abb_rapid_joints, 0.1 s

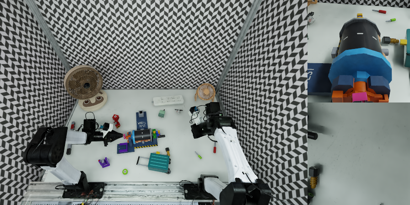R joints -3 66 60 -61 -18 -20, 257 -262 185, 36 28 -89, 39 -91 -13, 0. L joints 1 97 30 11 78 54, 266 144 107, 13 -98 -17, -99 -14 3, 4. Camera -114 -60 871, 64 1 -77, 1 -100 -1
T_ROB_R: MoveAbsJ [-2.6,66.1,59.8,-61.2,-17.9,-20.2], vmax, fine, tool0;
T_ROB_R: g_MoveTo 0.0;
T_ROB_L: MoveAbsJ [0.8,96.6,29.7,10.9,77.6,54.3], vmax, fine, tool0;
T_ROB_L: g_MoveTo 4.0;

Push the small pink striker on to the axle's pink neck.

T_ROB_R: MoveAbsJ [-5.3,63.9,59.3,-62.7,-12.9,-27.3], vmax, fine, tool0;
T_ROB_L: MoveAbsJ [0.3,96.6,30.3,10.6,78.0,55.0], vmax, fine, tool0;
T_ROB_L: g_MoveTo 0.0;
